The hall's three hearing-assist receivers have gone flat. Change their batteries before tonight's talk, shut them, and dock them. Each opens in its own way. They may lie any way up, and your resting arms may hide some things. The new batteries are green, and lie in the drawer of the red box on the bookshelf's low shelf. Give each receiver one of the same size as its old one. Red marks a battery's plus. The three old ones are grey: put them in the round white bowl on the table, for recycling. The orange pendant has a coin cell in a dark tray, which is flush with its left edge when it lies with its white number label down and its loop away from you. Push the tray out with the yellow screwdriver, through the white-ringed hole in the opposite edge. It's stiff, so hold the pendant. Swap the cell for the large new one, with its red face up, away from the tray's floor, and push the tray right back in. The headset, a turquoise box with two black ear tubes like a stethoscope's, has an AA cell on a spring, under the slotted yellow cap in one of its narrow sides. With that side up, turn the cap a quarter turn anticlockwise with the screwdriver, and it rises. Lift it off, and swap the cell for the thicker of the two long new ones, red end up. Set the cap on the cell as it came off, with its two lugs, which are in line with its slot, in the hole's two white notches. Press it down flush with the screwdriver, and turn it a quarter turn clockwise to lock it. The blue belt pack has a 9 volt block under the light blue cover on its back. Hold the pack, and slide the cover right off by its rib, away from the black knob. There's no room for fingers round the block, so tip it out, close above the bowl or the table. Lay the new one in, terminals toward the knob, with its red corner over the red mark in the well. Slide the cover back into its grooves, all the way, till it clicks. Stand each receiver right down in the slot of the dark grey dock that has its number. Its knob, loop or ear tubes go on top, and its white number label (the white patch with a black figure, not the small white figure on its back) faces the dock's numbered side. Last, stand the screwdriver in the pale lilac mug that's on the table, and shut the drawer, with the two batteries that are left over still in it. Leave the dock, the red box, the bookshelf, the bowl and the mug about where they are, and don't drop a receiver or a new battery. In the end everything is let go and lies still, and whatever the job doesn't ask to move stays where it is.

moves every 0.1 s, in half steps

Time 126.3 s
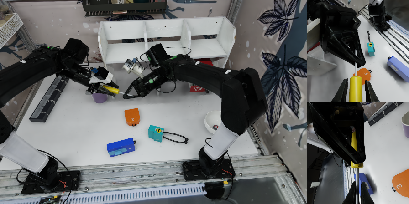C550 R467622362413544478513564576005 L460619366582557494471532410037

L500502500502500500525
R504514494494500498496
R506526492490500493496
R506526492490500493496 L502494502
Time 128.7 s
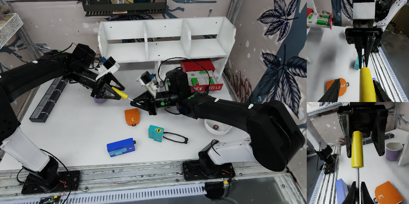C550 R474627358403523507512523596005 L466620364588544483493477403050

R501478512525510513496 L518474501489482487500
R501476512527510514496 L518474501491482487500
R503476512527510514496 L516476503493480488500
R503476512527512514496 L514474505495480490500
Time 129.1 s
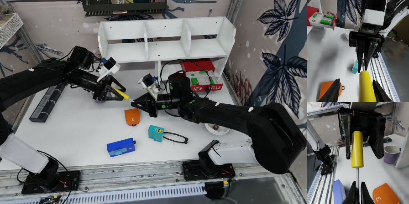C550 R475627357402520509513518598005 L467620363590541487499471404050

R503476514527512514496 L514476507497478490500
R503476514527512514496 L514478509498478492500
R503474514527512514496 L514482509498476492500
R503474512525512513496 L513482511498476492500
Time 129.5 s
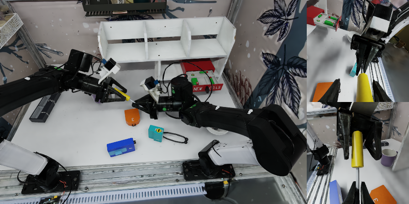C550 R476627357402516513514511598005 L469619361592538493507466406050

R503478510523510513496 L512484509496478494500
R503484510520510509496 L510486507494480494500
R503488510516510507496 L508486502494484494500
R503486512514510507496 L504486504498488496500
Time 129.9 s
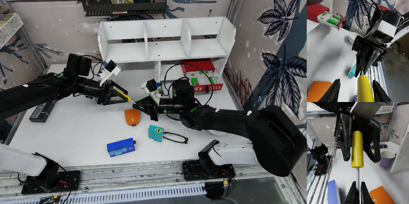C550 R476628356402513514515506599005 L471620360593537499515459410050

R501484512512508507496 L504484506502490496500
R501482512512508507496 L501482510506494496500
R499480514510508507496 L502484508506496496500
R501482514510508505496 L500484508508496496500
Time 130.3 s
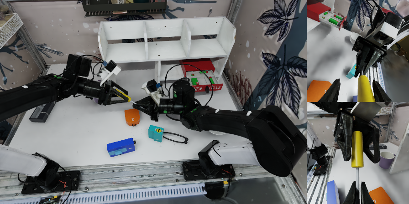C550 R476628356402511515515505599005 L471620360593537501517458411050

R501484512510508505496 L500484508508496496500
R501486512508508504496 L500486506508498496500
R500490508506506502496 L500490504506498498500
R500494504
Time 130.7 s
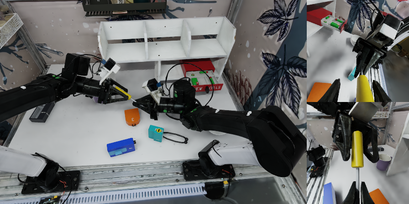C550 R476626358402509518518502598005 L471618361594535503518461410050

hold
hold
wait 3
L504500494498502500500
L507498488
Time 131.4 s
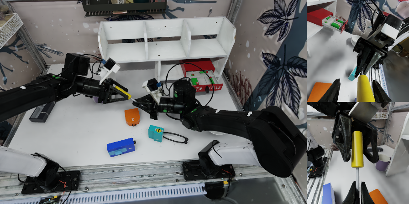C550 R476626358402509518518501598005 L471618361593535504518461410050

L509496484498504500500
L511496483
L507498490
L504500494
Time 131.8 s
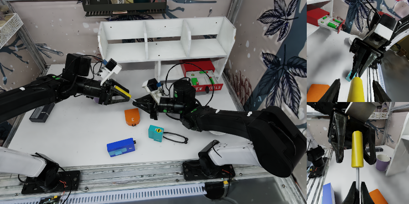C550 R476626358402509518518501598005 L472617359594535502516461410050

L502500498498500500460
L502502500498500500460
L502502498498502500470
L502502500500502500483
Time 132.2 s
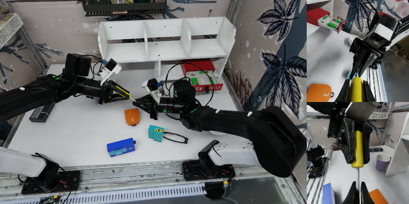C550 R476626358402509518519501598005 L472617359594535502517460410018

L502500500500502500483
L500500500500502500483
L500500500
L500500500
L502500498
L502500498
R500500500498500500540
R500500500498500500540
R500500500500500500527
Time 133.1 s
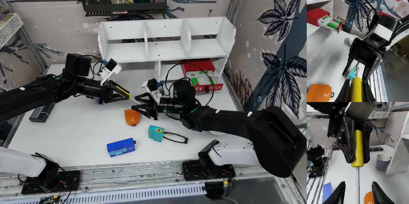C550 R476626358402510518519501598043 L472617359594535502516461409018

hold
hold
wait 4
R522496499
R542494496
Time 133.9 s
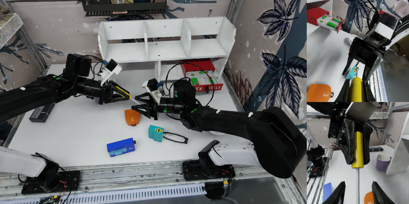C550 R478625358402508519519501598043 L473618358594535501516460410018

R561496491
R565508486
R545526482488494491500
R527534481483492489500
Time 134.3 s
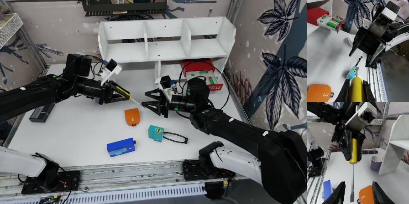C550 R486621358403505522522497597043 L473618358594535501516460410018

R519540483475490485489 L506502500502502506490
R521536487473492482489 L512506497505508510490
R525526491475494481493 L518510497509510515490
R523514491477492483500 L516516497511510519490
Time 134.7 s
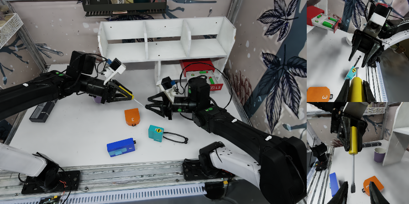C550 R489625356403515519520506598033 L475617358593537497512462408018

R531520488469490476500 L520526495517514527490
R539530484461490472500 L524532493520516535490
R549546477456488468500 L529538492522520539490
R556564465450486467500 L527544491524520543490
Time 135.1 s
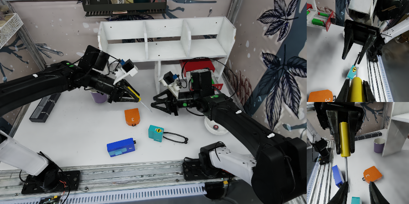C550 R496627358406531515521517596033 L482618356586550489505472404018

R561580453448484469500 L520548493524520543490
R561582443449482471500 L514548493522520543490
R545560442461484482500 L504542496518514535490
R545552442465484484500 L502540496518514535490
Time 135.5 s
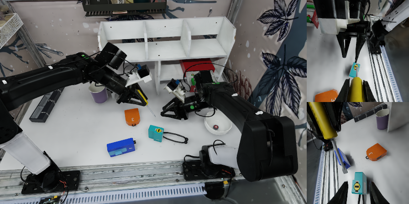C550 R504638356412547505522533592033 L488622354577563486497481402018

R549550449467486484500 L504540496518514537490
R544544460469488484500 L506534498516512533490
R546548458469488482500 L506536496516514533490
R544544456471488482500 L502536496516514533490
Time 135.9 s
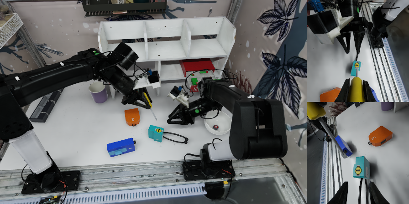C550 R512648351417555493522543588033 L492625353566574484490488401018

R542540460471490484500 L504534498516514533490
R538534464473492486500 L506534496516514535490
R530526466475492489500 L502534496516514535490
R526520469476494493500 L500534498514512533490
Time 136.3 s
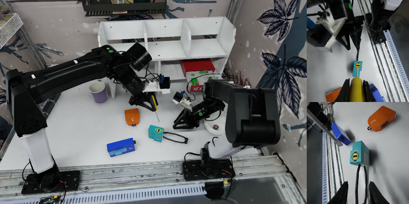C550 R518654349422562486523548585033 L497627351555582485481494402019

R518512471478496495500 L490532499511508527490
R514506473478498497500 L486530501511506527490
R512504473480498499500 L488526503509506525490
R512506473478500499500 L494524504511508523490
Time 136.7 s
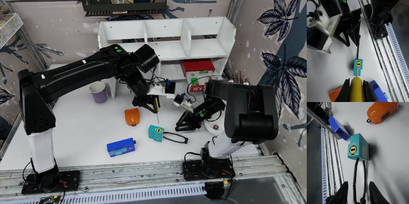C550 R520657348425564483523549584033 L498629351548586486477496403019

R514506473476500499500 L496526502511508523490
R512506471476498499500 L492528500509508525490
R510504470476500501500 L492524502509506523490
R506498472480500501500 L486522503505502518490
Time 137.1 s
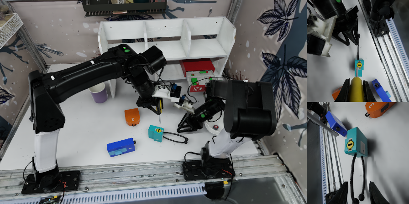C550 R522659348427566481524551582033 L501630350542590487472499404019

R501492474480500503500 L482520503503500516490
R499490474482500505500 L480516505503498514490
R497490474482500505500 L484516505503498512490
R497490476482502505500 L486516505503500510490
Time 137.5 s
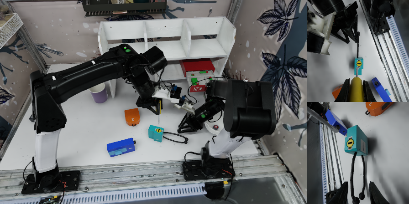C550 R522660347427566480524552582033 L500630350540591487472499404019

R497490478484502505500 L486516505501500510490
R497490482486502503500 L488514503502500508490
R497492486490500503500 L492510504502500506490
R496494492494500504500 L494506502
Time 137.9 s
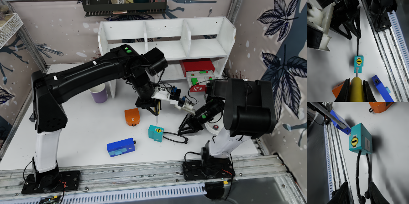C550 R522659344427564476524558578033 L499632351536592488472499404019

R498496498 L496502502
L498502500
R498498504
R498498504
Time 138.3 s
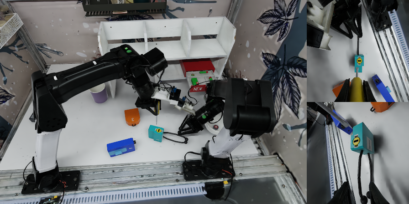C550 R522658344426563475524559577033 L498632351536593489472499404019

R498500504
hold
hold
R492508500 L502508498
